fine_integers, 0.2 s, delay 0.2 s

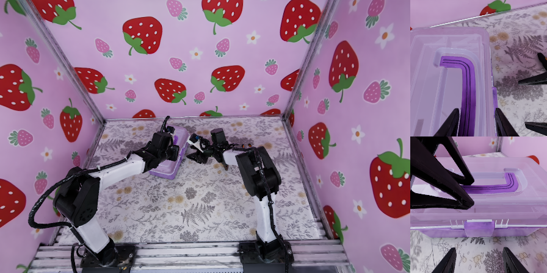R 426 -12 102, 28 87 -42, 95 -31 0, 55. L 430 69 133, 71 -22 -67, -30 -96 -1, 42. Camera -121 -100 900, 63 2 -78, -2 -100 -3
42596,-1151,10180,-17885,-13042,-11508,5465,43025,6926,13309,27374,-4189,12213,4213

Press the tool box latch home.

42204,-2154,10944,-17858,-13002,-11520,5565,42740,6824,13118,27345,-4334,12058,0
